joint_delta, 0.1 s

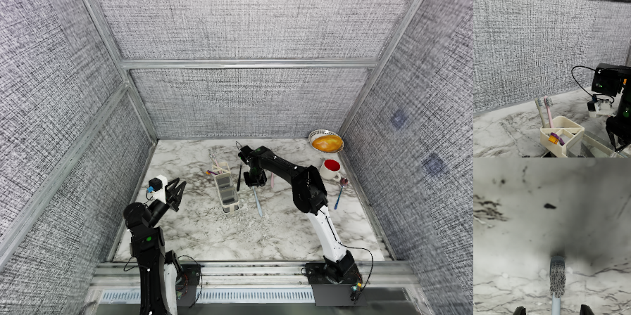R joints 37 136 117 -68 -1 25, 381 -23 31, 3 2 -100, 19 -98 -2, 33. L joints 25 31 16 18 54 -5, 254 270 261, 86 -50 4, -50 -86 3, 29. Camera -127 57 853, 65 0 -76, -1 -100 -1

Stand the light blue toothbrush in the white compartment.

R499509473502493504501 L526491474517561517501
